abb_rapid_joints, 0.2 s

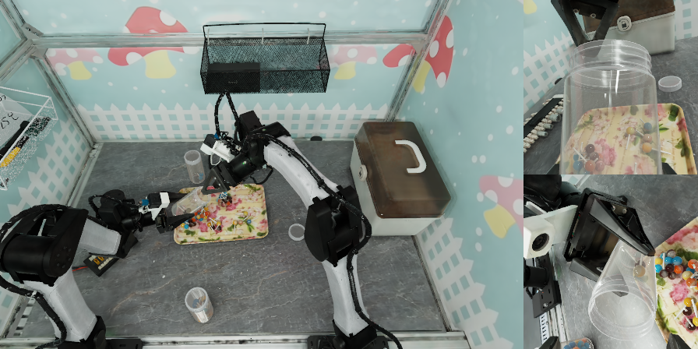R joints 29 123 120 -67 -51 -15, 354 38 221, -18 78 -60, 72 -31 -62, 61. L joints -6 107 33 68 66 21, 348 118 140, 32 -95 -5, -92 -30 -27, 55. Camera -123 -80 864, 63 -2 -78, -2 -100 1
T_ROB_R: MoveAbsJ [29.4,123.5,120.2,-67.1,-50.6,-14.9], vmax, fine, tool0;
T_ROB_R: g_MoveTo 61.4;
T_ROB_L: MoveAbsJ [-5.8,107.2,32.8,68.1,65.9,21.2], vmax, fine, tool0;
T_ROB_L: g_MoveTo 55.3;

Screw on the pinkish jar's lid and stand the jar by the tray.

T_ROB_R: MoveAbsJ [25.6,123.0,121.0,-78.1,-49.3,-27.4], vmax, fine, tool0;
T_ROB_R: g_MoveTo 81.9;
T_ROB_L: g_MoveTo 14.7;
